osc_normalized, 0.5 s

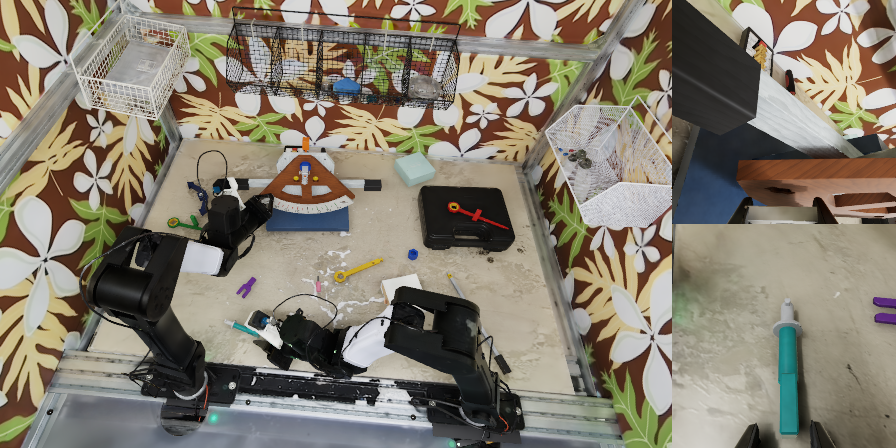R 108 172 16, 25 81 -52, 96 -29 1, 30. L 428 208 112, 90 -30 -31, 5 -64 77, 35. Camera -158 2 876, 57 2 -82, 8 -100 3

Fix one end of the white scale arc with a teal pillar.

[0.007, 0.058, -0.033, 0.000, 0.000, 0.000, 0.39, 0.000, 0.000, 0.000, 0.000, 0.000, 0.000, 1.00]
